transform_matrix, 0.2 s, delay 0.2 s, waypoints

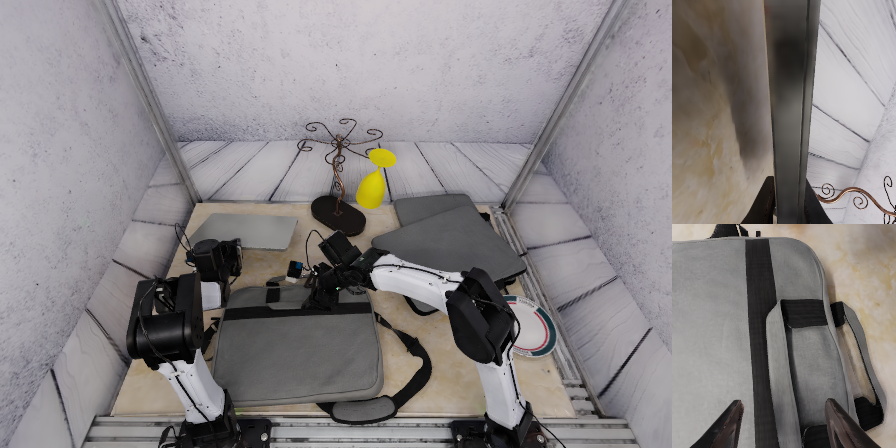R 305 134 105, 3 67 -74, 100 -5 -1, 56. L 474 353 106, 93 -6 -36, 36 -1 93, 13. Camera -128 63 876, 66 0 -75, 0 -100 1
right matrix: 0.044 0.999 0.031 0.305 0.742 -0.054 0.668 0.134 0.669 -0.006 -0.743 0.105; gripper: 0.056
left matrix: 0.062 0.362 0.930 0.474 0.998 -0.013 -0.061 0.353 -0.010 0.932 -0.362 0.106; gripper: 0.013

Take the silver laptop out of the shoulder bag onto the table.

right matrix: 0.052 0.998 0.030 0.304 0.745 -0.059 0.664 0.132 0.665 -0.013 -0.747 0.104
left matrix: 0.058 0.341 0.938 0.476 0.998 -0.016 -0.056 0.354 -0.004 0.940 -0.341 0.112; gripper: 0.000
